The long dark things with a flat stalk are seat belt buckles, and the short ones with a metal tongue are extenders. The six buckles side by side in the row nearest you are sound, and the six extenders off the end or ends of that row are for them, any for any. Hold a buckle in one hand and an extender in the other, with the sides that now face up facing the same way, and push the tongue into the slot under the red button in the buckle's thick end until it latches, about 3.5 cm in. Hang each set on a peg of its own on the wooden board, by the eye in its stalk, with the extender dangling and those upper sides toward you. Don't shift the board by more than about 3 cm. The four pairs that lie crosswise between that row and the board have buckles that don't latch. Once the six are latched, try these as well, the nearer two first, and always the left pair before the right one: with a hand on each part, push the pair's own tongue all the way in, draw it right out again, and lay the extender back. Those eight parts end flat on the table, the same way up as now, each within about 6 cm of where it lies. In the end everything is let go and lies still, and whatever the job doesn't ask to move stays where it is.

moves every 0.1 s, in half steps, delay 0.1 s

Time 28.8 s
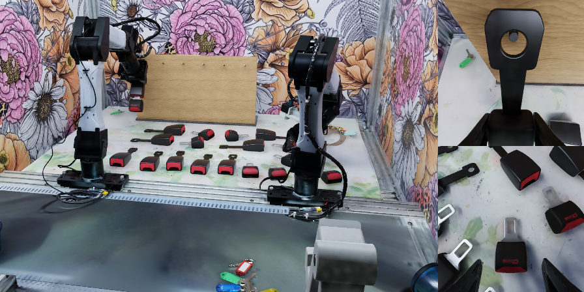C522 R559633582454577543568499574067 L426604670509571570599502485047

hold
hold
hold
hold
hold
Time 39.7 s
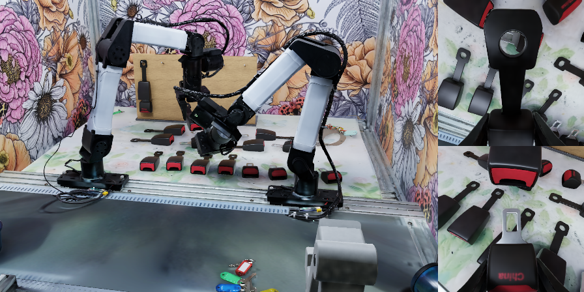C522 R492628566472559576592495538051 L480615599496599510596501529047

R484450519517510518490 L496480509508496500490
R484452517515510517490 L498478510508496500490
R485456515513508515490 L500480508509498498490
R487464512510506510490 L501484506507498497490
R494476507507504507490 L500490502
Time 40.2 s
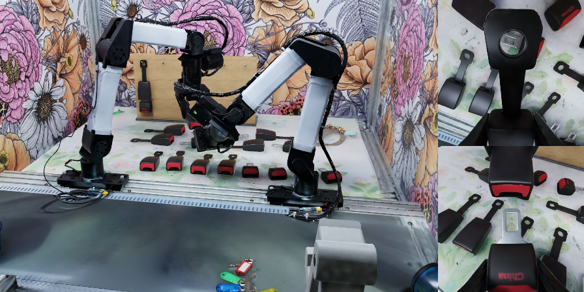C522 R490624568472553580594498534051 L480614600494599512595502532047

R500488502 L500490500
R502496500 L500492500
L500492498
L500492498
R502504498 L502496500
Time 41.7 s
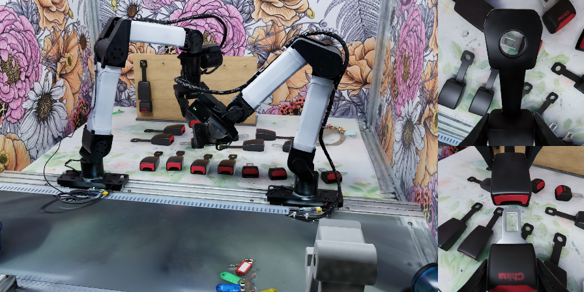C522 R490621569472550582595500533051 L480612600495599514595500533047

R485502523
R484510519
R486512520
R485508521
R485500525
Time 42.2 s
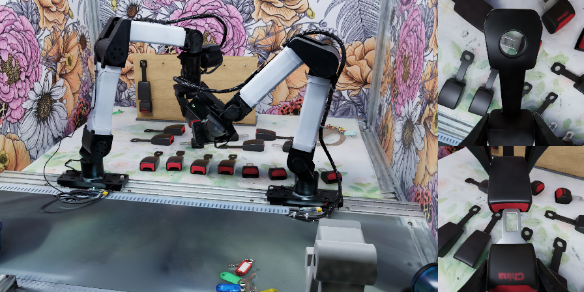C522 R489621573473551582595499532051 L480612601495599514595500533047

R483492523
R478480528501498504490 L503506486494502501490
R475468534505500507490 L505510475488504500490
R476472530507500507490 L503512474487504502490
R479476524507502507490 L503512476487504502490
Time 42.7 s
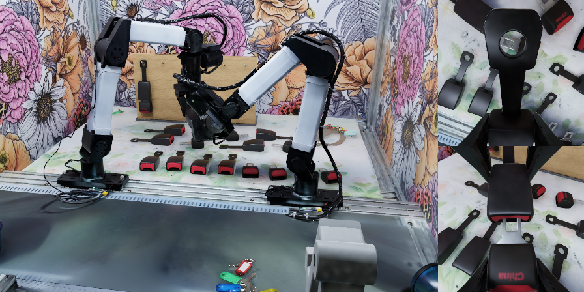C522 R488620576472551582595500532051 L480612601496599514595499533047

R482480517505500507490 L500512480489502502490
R485484515505502505490 L497512485491502502490
R485484515505502505490 L497510485491502502490
R485484515505502507490 L497512485491502502490
R487484514505502507490 L498510487493502503490
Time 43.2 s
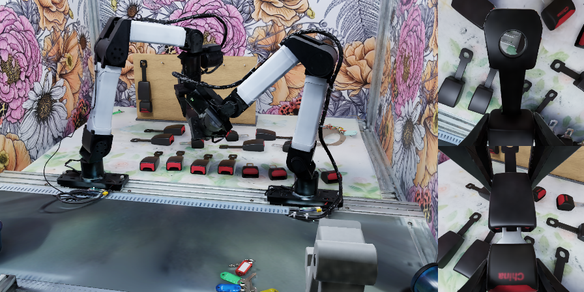C522 R487619577472550582595500533051 L480612600496599513595500532047

R489484512505502507490 L501510486492502500490
R492486509503500505490 L500508488494502501490
R493486507503500505490 L500508488
R493486507503500507490 L500508488
R493486507503502507490 L500506490
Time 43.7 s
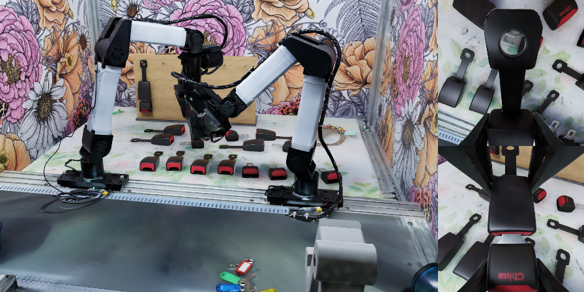C522 R486619578472550582594499533051 L480612600495599512595501532047

R494484507503502507490 L502506490
R494484507505502507490 L502504490
R495484505503502507490 L502504490
R495484505503502507490 L502504490
R495484505503502507490 L502504490
R495484505505502507490 L502504490
R495486505505502507490 L502504490
R495486505505502507490 L502504490
R495486505505502507490 L502504490
R497492504502500502490 L500502498498500500490
R500498502500500500490 L499500504502498500490
R500504500498498498490 L498498512506498501490
R502510498495498495490 L496494518508498500490
R503510496497498495518 L499494516508498500490
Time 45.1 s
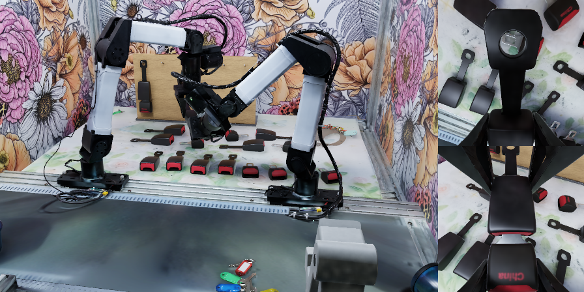C522 R486619578472551581594499533051 L480613600495599512595501532047

R503510496497498495518 L499494516508498500490
R503510495497498495516 L499496514508498502490
R516540481491494482500 L495490524514496503490
R529568469486492471500 L491486533518496504490
R532574466484492468500 L491484535518496502490
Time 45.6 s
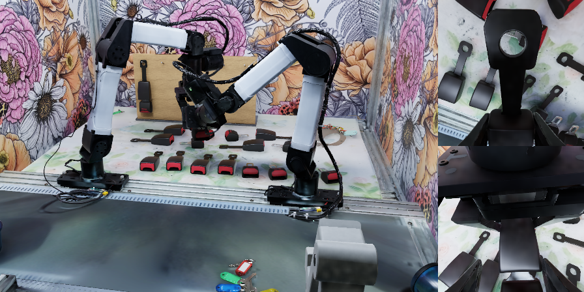C522 R482611582468542585595509531067 L481614597496600507595502531047

R538572453480496469500 L482470560524500503490
R545566440479498471500 L471458580528504502490
R559554422475506474500 L446442613540514502490
R575542415473516480500 L423434637552522505490
R600546429471526480500 L404426650562532505490
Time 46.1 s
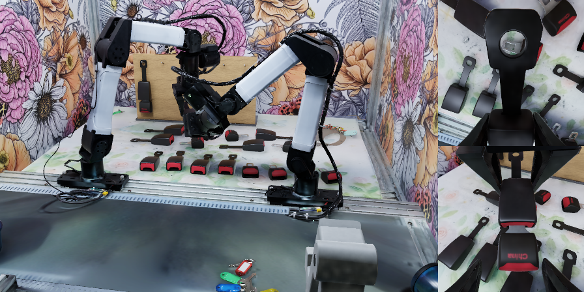C522 R484616575469550581594506532067 L477612605495599514596501528047

R620556443470530477500 L396422650568538506490
R632562462470534477500 L396422650572542509490
R639570469470532476500 L403422656574544509490
R641574472469530473500 L408420661576544509490
R640576474468530475500 L409412665580546510490
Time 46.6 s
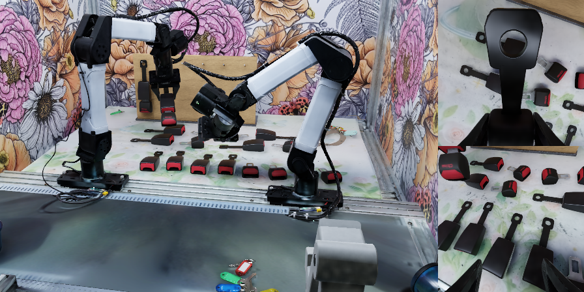C522 R498620567480561577598510517067 L455606627500591541600497508047

R639574471466530477500 L430410663576542507490
R637572469464528476500 L451408659573538505490
R621566468466522477500 L492416649559530502490
R607560467468518477500 L519432639547522499490
R580550467474510478500 L528452620537512499490
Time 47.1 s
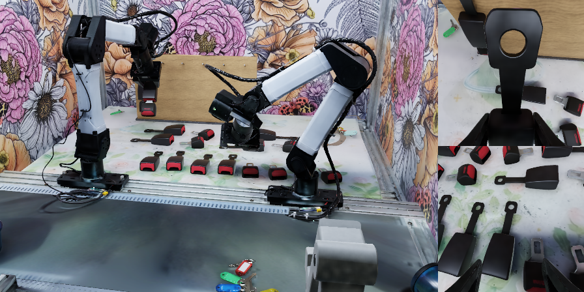C522 R516627566494570571599510499067 L441602650508578561599500487047

R562542468478506477500 L525452605535506497490
R549536471482502478500 L514446582533500497490
R546534473484502478500 L509440573533498497490
R546532473484502478500 L506436562533496497490
R546532475484502478500 L503434556533496497490
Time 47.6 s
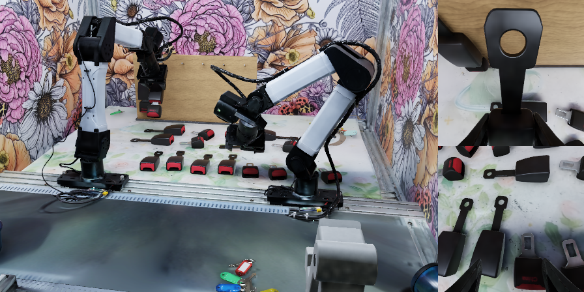C522 R520629566496573568599509496067 L446606659511578562598501482047

R542526476486502479500 L500432551531496496490
R535520481490502482500 L498432551531496496490
R527514487493502486500 L498434549531496496490
R520510490494500489500 L500434549531496496490
R513506495497500493500 L499438547529496496490
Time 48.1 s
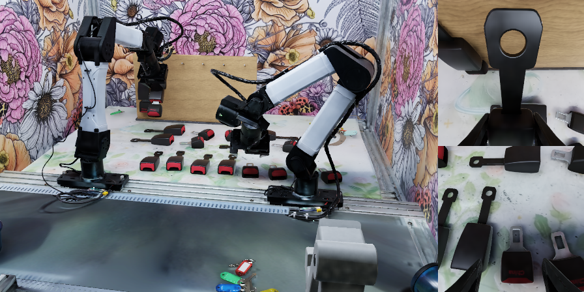C522 R524632563502577564600503494067 L446605660511576563598501481047

R507504497 L496448538525496497490
L494464527517496497490
L495480515511496498490
R498498502 L496486507506498499490
R498498502 L499492504
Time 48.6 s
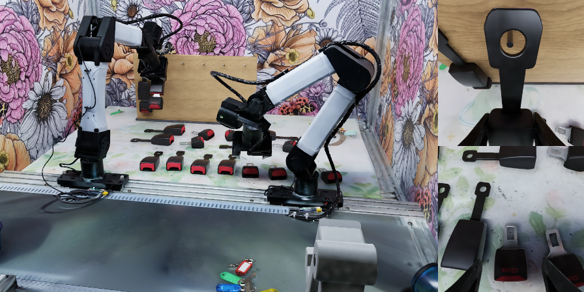C522 R525633562504578563600500494067 L446600665511570571598502483047

R498498502 L502496500
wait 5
L500500502
L499502504
L499508506498500500490
L501516506
L501522506496500501490
L501528506494500501490
L501534506491500502490
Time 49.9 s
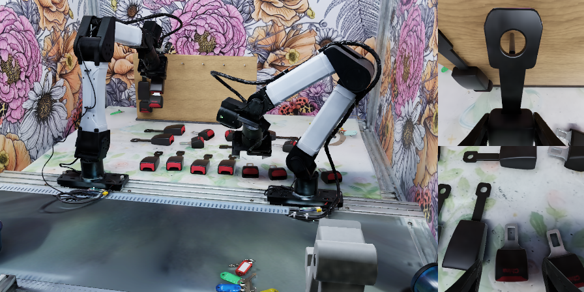C522 R525633562503577563600501494067 L446599666511568572599502483047

L501538506491500502490
L501532504491500502490
L502524502494500501490
L500520502
L500518502
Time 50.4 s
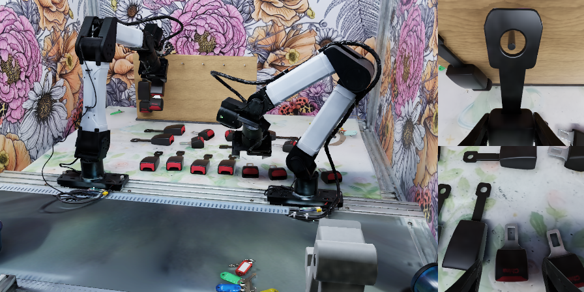C522 R525633562503577563600501494067 L446601667510570571599502483047

L500520502
L500518502
L500518500
L502512500
L502506498
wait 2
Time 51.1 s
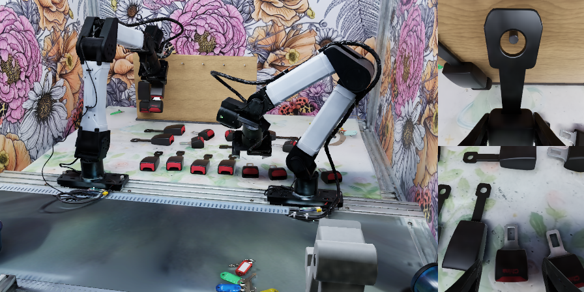C522 R525633563503577563600500494067 L446603667510571570599502483047

hold
L503502507
L503502515
L505504524511500498490
L503508525523498497490
L503516533542500494490
L504520542555500493490
L502510547565500493490
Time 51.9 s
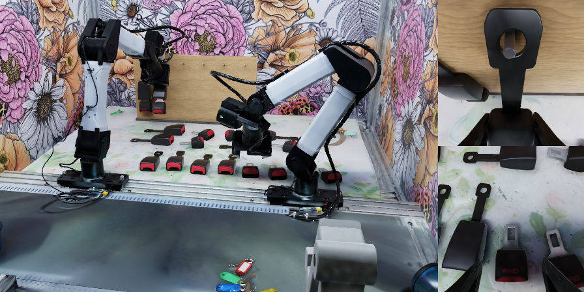C522 R525633563503577563600500494067 L447607673512562578599501483047

L502506547567498493490
L503502546562498494490
L501500543556498495490
L499496524537498497490
L496494509523498499490
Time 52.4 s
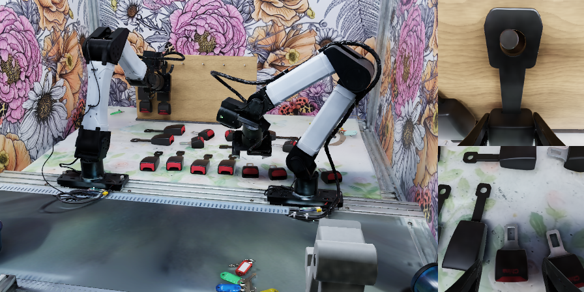C522 R525633563503577563600500494067 L449610682515530594599501484047

L496494499512498500490
L495494497508498502490
L495494497508498502514
L495496497508498502514
L496496497506498501513
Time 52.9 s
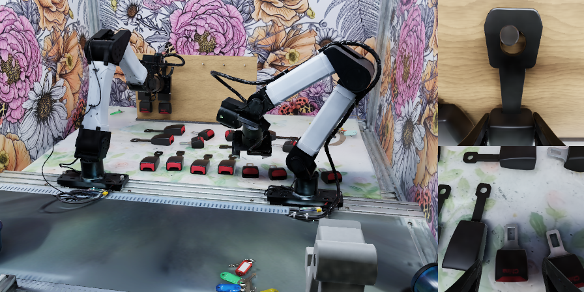C522 R525633563503577563600500494067 L449609683515524596599501484053

L495510495
L497524493493500505500
L499524494491502504500
L495518466485502503500
L490516439479500504500
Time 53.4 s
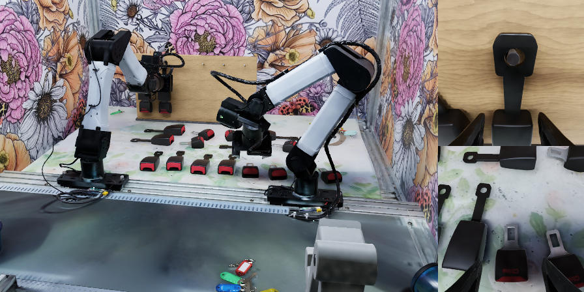C522 R525633563503577563600500494067 L448608683514520597599502485059

L486516391464500505500
L488500361456500505500
L493510343444500505500
L503538335429500506500
L506576330414498511500
